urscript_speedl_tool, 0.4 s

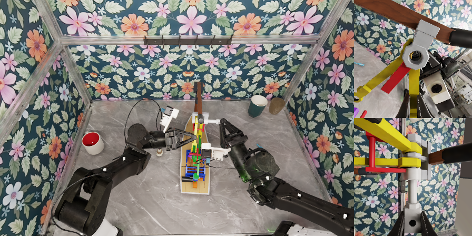R 157 556 423, -37 -23 90, -3 -97 -25, 21. L 53 596 397, 99 -11 1, -8 -72 -69, 11. Camera 900, 0 78 63, 100 0 0

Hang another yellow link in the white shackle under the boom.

speedl(in_tool([0.000, 0.000, 0.000, 0.00, 0.00, 0.00]), a=5) # right
rq_move(228) # right
speedl(in_tool([-0.002, -0.006, 0.000, 0.03, 0.03, -0.01]), a=5) # left
rq_move(255) # left
